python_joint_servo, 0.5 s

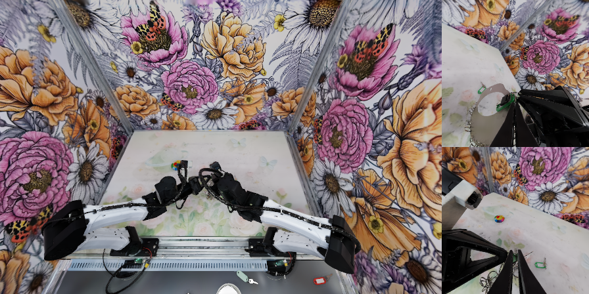R joints 60 59 40 -6 27 7, 235 -49 233, 80 48 -35, 54 -84 8, 8. L joints -54 72 29 36 2 -50, 230 -21 220, 56 -82 -12, -48 -44 76, 2. Camera -149 -83 875, 65 1 -76, 0 -100 0
right.servo_j([1.043, 1.028, 0.707, -0.098, 0.467, 0.115])
right.gripper.move(0.008)
left.servo_j([-0.935, 1.255, 0.513, 0.631, 0.040, -0.867])
left.gripper.move(0.002)

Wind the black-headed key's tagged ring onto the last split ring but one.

right.servo_j([1.044, 1.008, 0.694, -0.109, 0.466, 0.115])
left.servo_j([-0.935, 1.255, 0.513, 0.631, 0.039, -0.866])
left.gripper.move(0.000)
